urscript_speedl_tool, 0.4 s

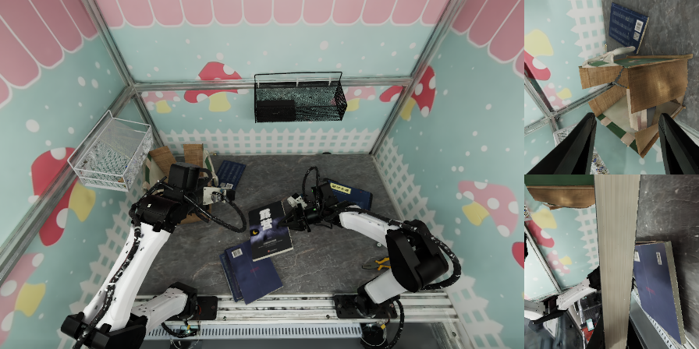R 72 733 371, -92 35 -14, 37 92 -10, 13. L -195 582 418, 4 69 73, 1 73 -69, 55. Camera 890, 0 77 64, 100 0 0

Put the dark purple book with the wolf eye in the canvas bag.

speedl(in_tool([0.168, -0.130, -0.009, 0.23, 0.48, 0.37]), a=5) # right
rq_move(255) # right
speedl(in_tool([0.228, 0.070, -0.116, 0.45, 0.31, 0.06]), a=5) # left
rq_move(102) # left
